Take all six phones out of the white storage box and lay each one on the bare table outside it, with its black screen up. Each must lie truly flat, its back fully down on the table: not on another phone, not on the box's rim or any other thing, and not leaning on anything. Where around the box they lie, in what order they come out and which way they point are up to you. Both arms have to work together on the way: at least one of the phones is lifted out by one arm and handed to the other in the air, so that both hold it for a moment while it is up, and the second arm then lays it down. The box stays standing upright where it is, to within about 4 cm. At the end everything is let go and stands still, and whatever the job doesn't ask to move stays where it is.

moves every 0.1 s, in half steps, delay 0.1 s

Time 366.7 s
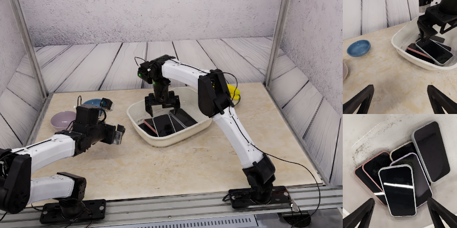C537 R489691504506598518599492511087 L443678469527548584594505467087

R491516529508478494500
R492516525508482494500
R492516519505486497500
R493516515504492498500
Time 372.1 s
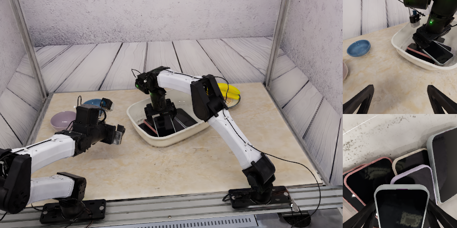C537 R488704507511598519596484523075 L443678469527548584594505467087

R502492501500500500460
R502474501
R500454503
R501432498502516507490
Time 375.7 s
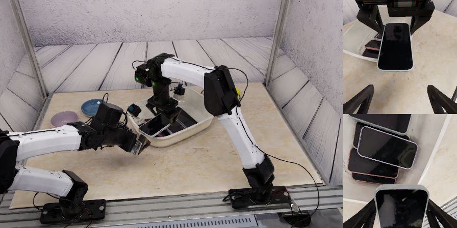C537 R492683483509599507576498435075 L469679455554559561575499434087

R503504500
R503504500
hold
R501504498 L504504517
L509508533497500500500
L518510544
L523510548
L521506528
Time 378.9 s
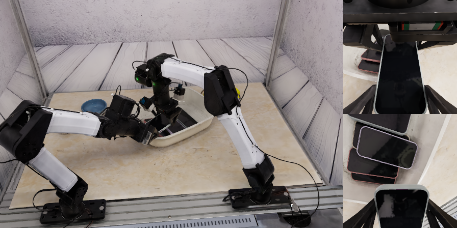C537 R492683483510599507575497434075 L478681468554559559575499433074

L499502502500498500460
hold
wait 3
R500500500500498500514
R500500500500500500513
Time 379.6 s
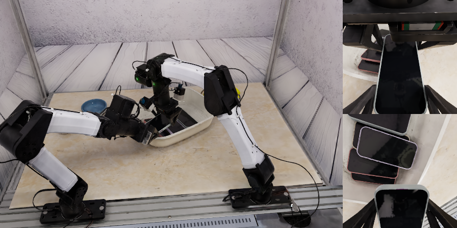C537 R492683483510599507575497434075 L478681468554559560575499433075

R500500500500500500512
L498496499
L500492500
L500492500
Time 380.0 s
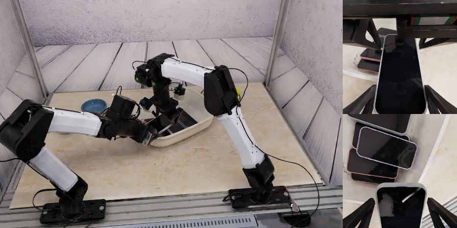C537 R492683483510599507575497434086 L478682468554560559575499434075

R508496512 L484492482
R518492522 L470490465
R526490532 L447492448
R531488538 L434496445
R528492539502486504500 L406504472497494503490
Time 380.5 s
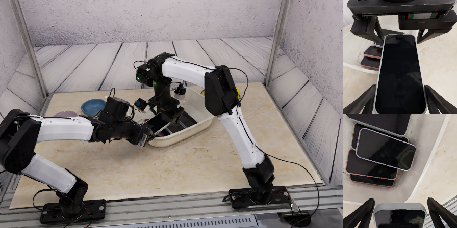C537 R493683484511599507576496435086 L474680464555558560575499434075

R523494532503472505500 L385512498495492506490
R517502524505452509500 L371516521492490506490
R511498525506438515500 L373518525492496506490
R506488531509430523500 L382522524492502504490
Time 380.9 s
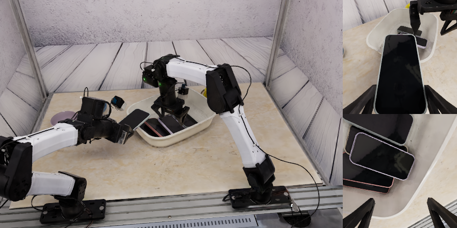C537 R499687487512599504584492446086 L451678467544558569585499447075

R499484538512426526500 L390518526496506502490
R498490537512422526500 L420534525498508499490
R495494535512420526500 L443542525505510497490
R495496535512420526500 L478554521510510498490
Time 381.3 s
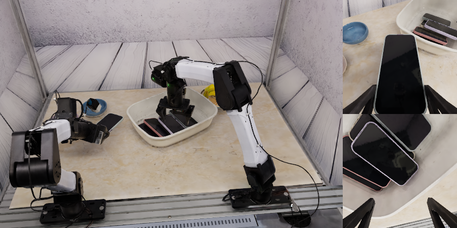C537 R502689488503600506598498478086 L428686471534564569591497458075

R495494535512420526500 L497568513513508497490
R494492536512420526500 L508564506513506497490
R494492536512422526500 L510550510514504499490
R492492532512430526500 L509528518517504498490
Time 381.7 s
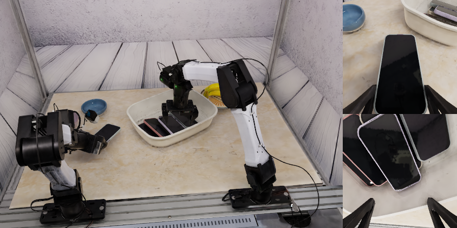C537 R505693490494600503599506515086 L425700471534566567591496458075

R491490526512436523500 L506516521517502498490
R489486522512446523500 L504512517514500499490
R488482521512454520500 L505512512510500498490
R489486520512468517500 L506506508507502498490
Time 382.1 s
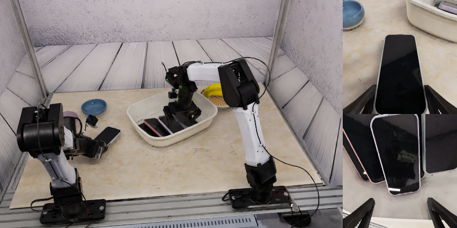C537 R506696492487599500590512542086 L425705472533563570591498459075

R492490519510478516500 L509500505507504498490
R492496519509486515500 L509498502504504498490
R492498519508492512500 L510500498
R491494521508496512500 L511504496
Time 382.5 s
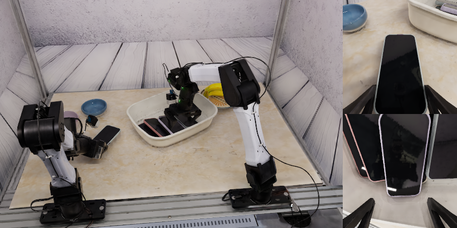C537 R506698492484599499584514552086 L425705474532561572591500460075

R490490518508498512500 L512504495
R492488516507500511500 L509504495
R492486516507500511500 L507504495
R492484516507502511500 L505502497
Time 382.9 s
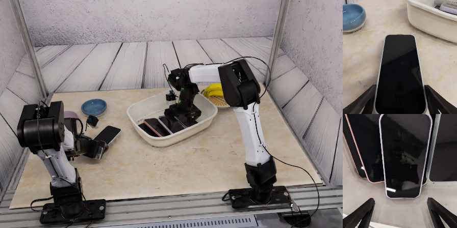C537 R506698493484599500583514554086 L425705474533561572591500459075

R492484516507502511500 L505500497
R494486513505502509500 L504498498
R495486509505500507500 L504498498
R496486505
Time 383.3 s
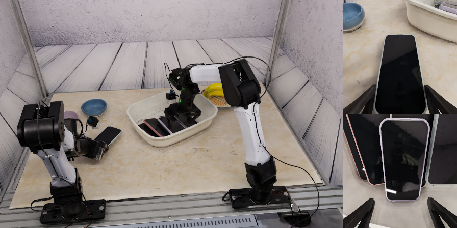C537 R505698494481598501583516553086 L426705473533561572591499458075

R496490502
R499494502
R500500500
hold
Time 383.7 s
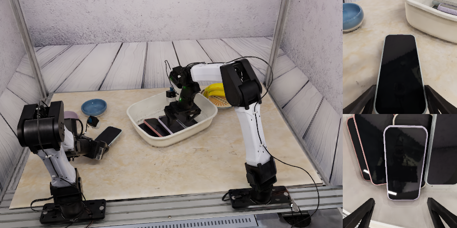C537 R505697495479598503583516554086 L426705473534561571591499458075

hold
R501520498495500496500 L500504500
R503534500492502494500 L500510500503500500490
R503546500491502492500 L499514502
R503552500488502493500 L499512502
R503554500486502491500 L498510506
R503548500489502491500 L498508506506500499490
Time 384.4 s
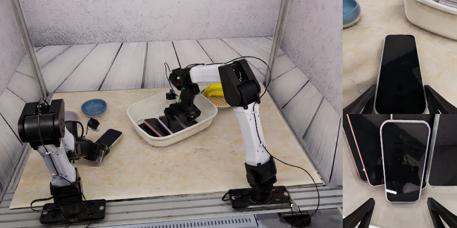C537 R505700494481598501583516554086 L426708472535561571591498458075

R502538501492502494500 L498512506
R501534498492502494500 L497512503506500499490
R503534497492502494500 L496508507507500498490
R501540496491500492500 L496508507507498498490
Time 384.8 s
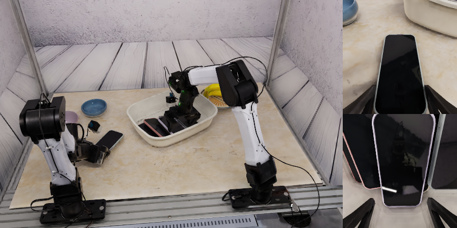C537 R505702494482598498583516553086 L427710472535561571590498457075

R501540496491500492500 L494506508506498499490
R501534496492500494500 L494500508506498499490
R501526498494502495500 L494496508
R500520500495502496500 L495496506
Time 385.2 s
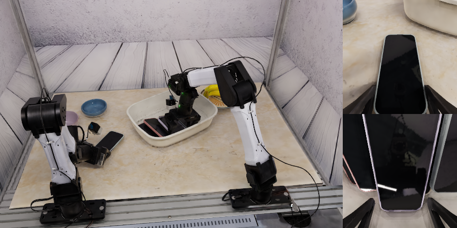C537 R506705494484599496583516553086 L427711472536559572590498457075

R500520500495502496500 L495500503
R500520500495502496500 L494502501
R500518500 L496502499
R500512500
